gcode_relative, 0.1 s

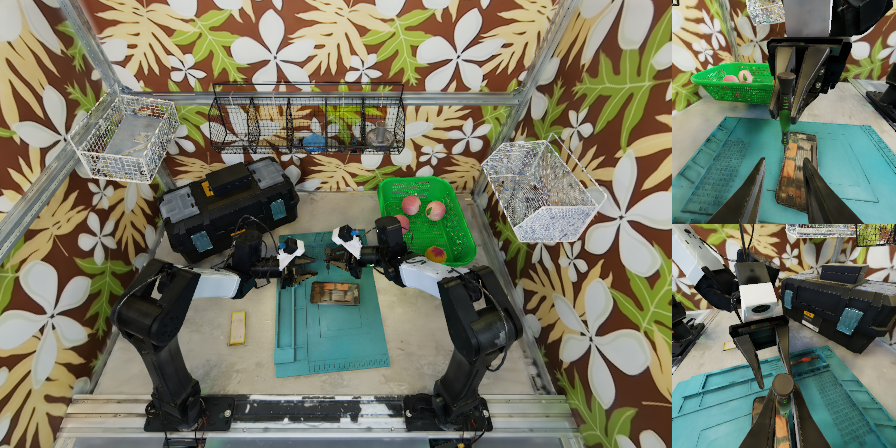R 348 -24 157, 16 94 -29, 98 -17 -1, 12. L 342 24 119, 17 -95 -25, -98 -17 0, 39. Camera -124 -43 886, 63 0 -78, 0 -100 0

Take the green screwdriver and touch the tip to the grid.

T1 G91 G1 X0.0 Y0.0 Z0.0 A0.0 B0.0 C0.0 S0.0
T2 G91 G1 X1.8 Y-7.1 Z-2.6 A0.3 B0.3 C0.4 S39.2
